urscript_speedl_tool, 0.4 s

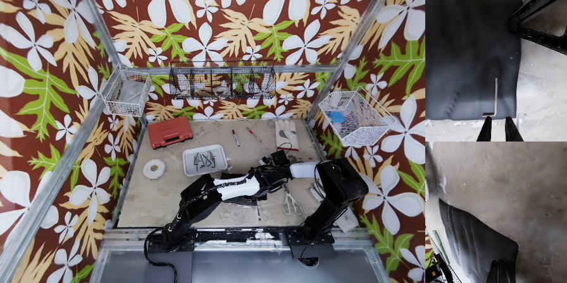R 215 876 406, -68 73 8, 72 68 -9, 0. L 180 831 309, 7 97 22, 99 -4 -10, 15. Camera 892, -1 79 61, 100 2 0

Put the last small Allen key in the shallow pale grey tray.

speedl(in_tool([0.000, 0.000, 0.000, 0.00, -0.01, 0.01]), a=5) # right
rq_move(255) # right
speedl(in_tool([-0.021, -0.006, 0.050, 0.09, -0.06, 0.01]), a=5) # left
rq_move(212) # left
